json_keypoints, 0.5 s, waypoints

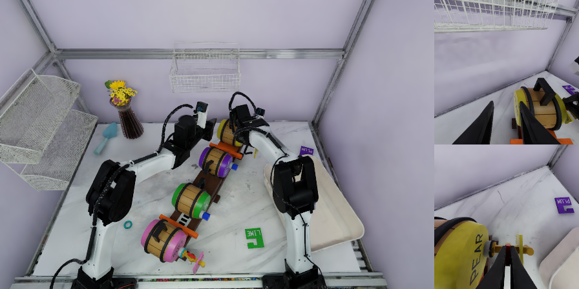R 518 -216 140, 56 -30 -78, -46 -89 1, 5. L 556 -36 218, 86 -47 -18, -48 -88 0, 40. Camera -126 -55 884, 64 -1 -77, -2 -100 0
{"right": {"points": [451.1, -180.3, 233.3, 523.5, -205.1, 140.0, 511.9, -227.5, 140.4]}, "left": {"points": [452.7, 20.8, 240.4, 541.9, -62.0, 218.5, 570.6, -9.2, 218.4]}}

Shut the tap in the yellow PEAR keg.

{"right": {"points": [450.5, -174.5, 230.7, 519.8, -208.6, 138.4, 509.0, -225.4, 138.6]}, "left": {"points": [452.7, 20.8, 240.6, 542.0, -61.8, 218.4, 570.5, -9.5, 218.3]}}
